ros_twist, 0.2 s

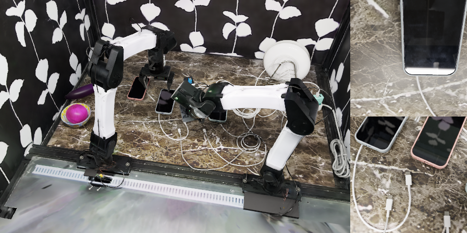R 172 8 168, 62 27 -73, 42 -90 3, 33. L 313 165 137, -1 1 -100, 0 -100 -1, 90. Camera -642 -85 1025, 67 12 -74, 17 -98 -1

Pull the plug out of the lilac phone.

right_twist: {linear: {x: 0.000, y: 0.000, z: -0.006}, angular: {x: -0.01, y: -0.02, z: 0.01}}
right_gripper: {position: 0.034}
left_twist: {linear: {x: -0.002, y: -0.003, z: 0.000}, angular: {x: 0.00, y: -0.01, z: 0.00}}
left_gripper: {position: 0.091}
